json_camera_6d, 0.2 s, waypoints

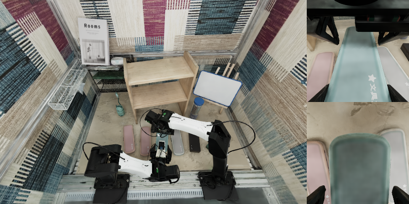R 61 182 844, 6 34 94, 99 9 -10, 92. L 49 270 784, 12 -53 84, 99 9 -9, 74. Camera 897, -2 -64 -77
{"right": {"position": [0.061, 0.182, 0.844], "rotation": [0.119, -0.934, 0.336, 0.991, 0.090, -0.101], "gripper": 0.092}, "left": {"position": [0.049, 0.270, 0.784], "rotation": [0.026, -0.846, -0.533, 0.992, 0.085, -0.088], "gripper": 0.074}}

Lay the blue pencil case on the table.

{"right": {"position": [0.065, 0.186, 0.850], "rotation": [0.129, -0.934, 0.334, 0.989, 0.097, -0.111], "gripper": 0.092}, "left": {"position": [0.049, 0.269, 0.784], "rotation": [0.030, -0.842, -0.539, 0.993, 0.089, -0.083], "gripper": 0.033}}
